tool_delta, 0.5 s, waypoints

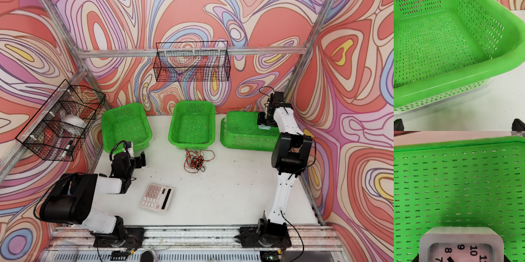R 362 719 659, 8 87 48, 98 1 -19, 61. L -364 770 498, -12 42 90, 99 8 10, 91. Camera 853, -3 76 65, 100 3 0

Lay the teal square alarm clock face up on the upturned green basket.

R497504509498500500494 L500500500
